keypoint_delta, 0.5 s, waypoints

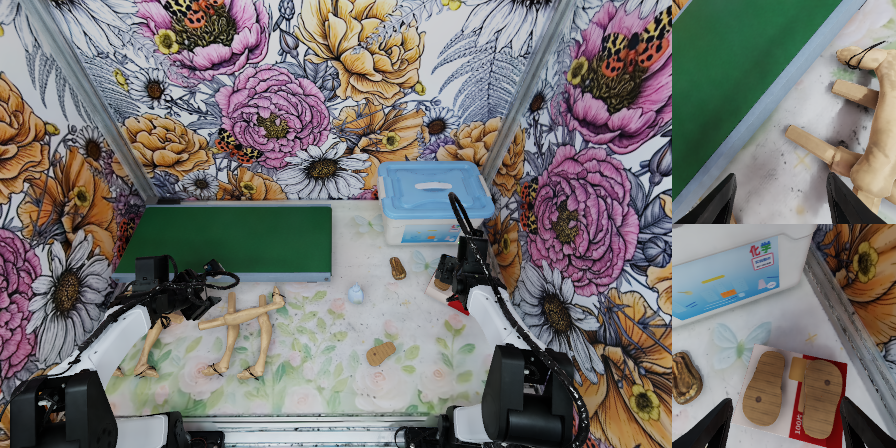R 333 770 492, 25 72 65, 93 0 -36, 77. L -334 787 438, 33 75 58, 65 27 -71, 65. Camera 901, 0 76 65, 100 0 0

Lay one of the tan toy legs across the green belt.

R545474529499555419462555399 L490510492540474390621518405
